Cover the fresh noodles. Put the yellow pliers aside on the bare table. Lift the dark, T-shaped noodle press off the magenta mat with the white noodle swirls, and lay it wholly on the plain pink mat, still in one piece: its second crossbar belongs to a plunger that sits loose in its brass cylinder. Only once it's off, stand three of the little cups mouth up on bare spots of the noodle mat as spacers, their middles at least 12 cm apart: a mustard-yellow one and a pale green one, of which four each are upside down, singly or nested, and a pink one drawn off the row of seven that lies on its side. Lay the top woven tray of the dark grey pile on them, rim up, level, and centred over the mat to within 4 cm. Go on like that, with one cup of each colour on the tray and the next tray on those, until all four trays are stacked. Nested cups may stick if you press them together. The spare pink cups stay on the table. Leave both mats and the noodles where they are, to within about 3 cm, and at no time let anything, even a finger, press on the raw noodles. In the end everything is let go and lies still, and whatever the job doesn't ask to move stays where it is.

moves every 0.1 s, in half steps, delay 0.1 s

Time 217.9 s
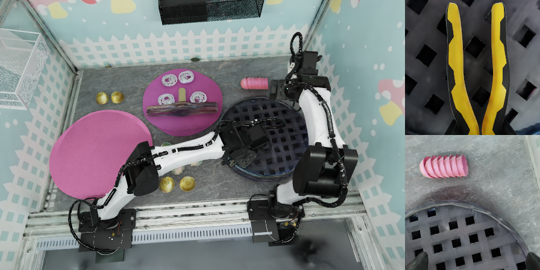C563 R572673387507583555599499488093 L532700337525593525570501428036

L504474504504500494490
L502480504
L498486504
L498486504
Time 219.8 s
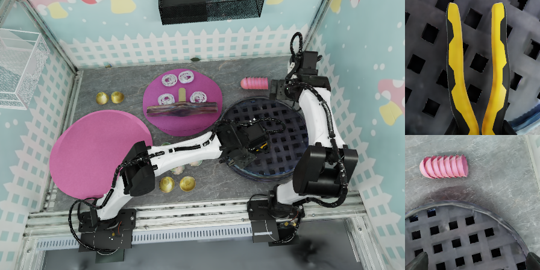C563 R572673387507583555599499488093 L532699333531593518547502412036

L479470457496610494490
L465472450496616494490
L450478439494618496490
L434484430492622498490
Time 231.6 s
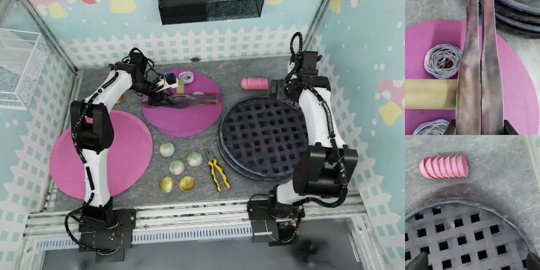C563 R572673387507583555599499488093 L465695396571571503506498400039

L500510502
L500510502
L500510502
L500510502
L498512500
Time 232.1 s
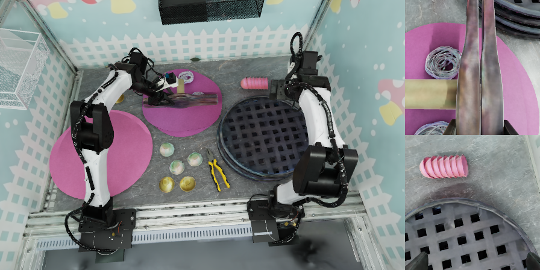C563 R572673387507583555599499488093 L465695396571570503506499400039

L498510500
L498510500
L500510498
L500510498
L500510498
L498510500
L498510500
L500510498
L490500493500492500490
L481490491504482500490
L461472451502472500490
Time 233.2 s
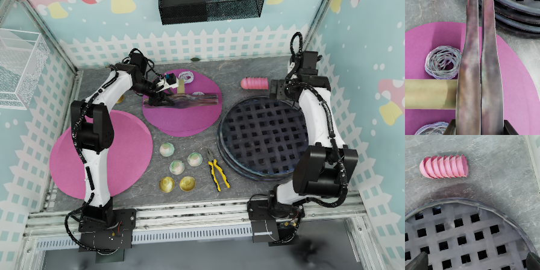C563 R572673387507583555599499488093 L465700395571571502507496400039

L445434424506464500490
L429402415512458501490
L423394421518454501490
L416418427518452503490
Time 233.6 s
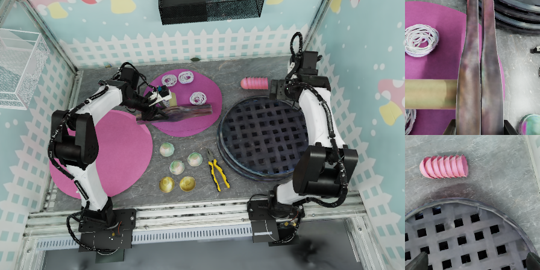C563 R572673387507583555599499488093 L457692377570570511522493403039

L411450420512450505490
L401482424508448506490
L392500427507446508490
L388516435507446508490
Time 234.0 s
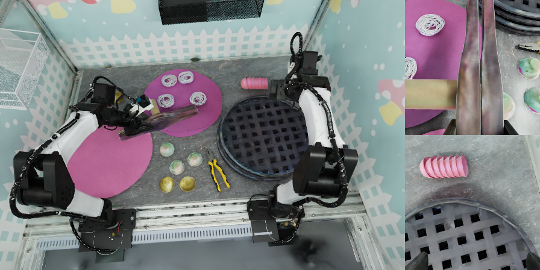C563 R572673387507583555599499488093 L443687360566569528544494410039

L388528439507448508490
L385536445507448508490
L385540447507450510490
L374534460509448511490
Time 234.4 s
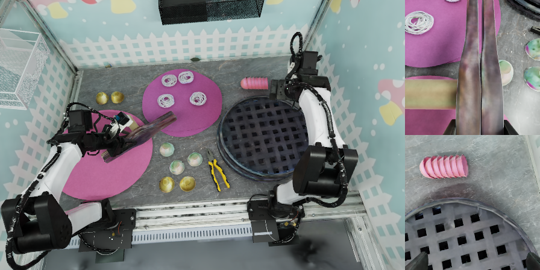C563 R572673387507583555599499488093 L426693347556570545566494425039

L368528468509446513490
L359522483507446510490
L358516491507448510490
L366514500507454508490
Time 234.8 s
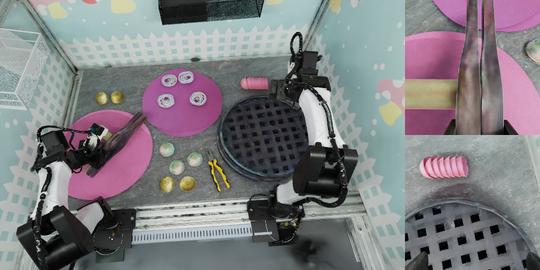C563 R572673387507583555599499488093 L402697343535570562587498452039

L372514504507460508490
L406526504507472508490
L434536506507482508490
L470540504506492506490
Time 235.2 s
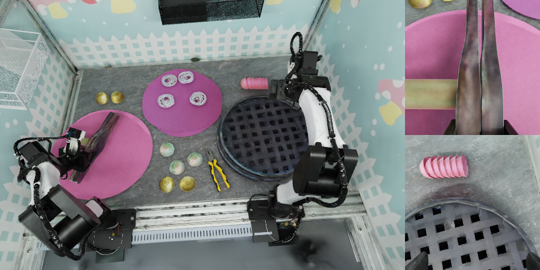C563 R572673387507583555599499488093 L386702342522571567595499470039

L492546498500498500490
L496530500
L492512502
L490500505506498506490
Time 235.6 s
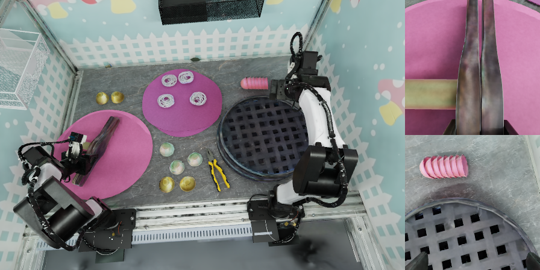C563 R572673387507583555599499488093 L386708341523572566595496470039

L490498505506498506490
L492498503506498504490
L494500502
L494498500
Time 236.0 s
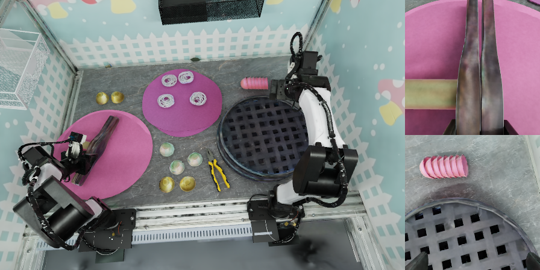C563 R572673387507583555599499488093 L386708342522571567596498470038

L496498500
L496496502
hold
hold
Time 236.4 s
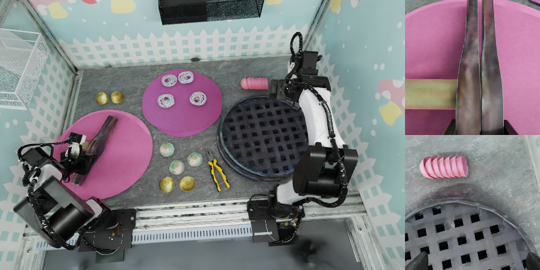C563 R572673387507583555599499488093 L385708342521570568596499471038

hold
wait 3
R485508491498502500500 L498508502500500502490
R467514484494502498500 L496514506502500504490
R432526470490498497500 L498524502500500502490
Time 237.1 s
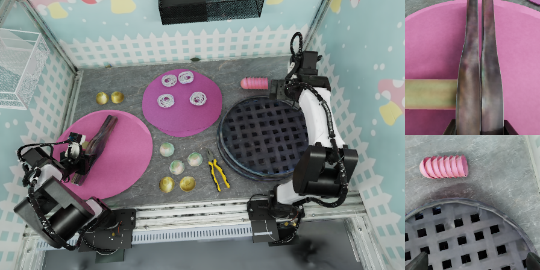C563 R572673387507583555599499488093 L385708342521570569596500471038

R400534458488492499500 L502532498498500498490
R377540444486488499500 L502526498496500498514
R370542438486486499500 L502516500
R366544436484486497500 L500514496494500500513
